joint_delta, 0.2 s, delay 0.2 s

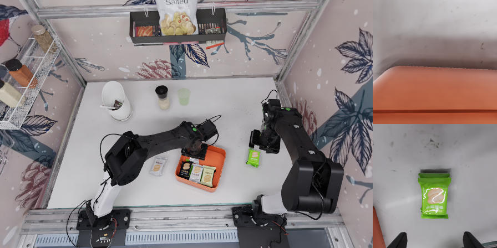R joints -6 84 64 -69 1 12, 242 -330 105, -1 0 -100, -31 -95 0, 60. L joints -56 127 98 -53 -3 -39, 260 -66 19, 10 -8 -99, -30 -95 4, 53. Camera -91 -34 866, 52 1 -85, -2 -100 -2

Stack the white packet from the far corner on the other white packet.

R500500500500500500501 L503501501502502504492
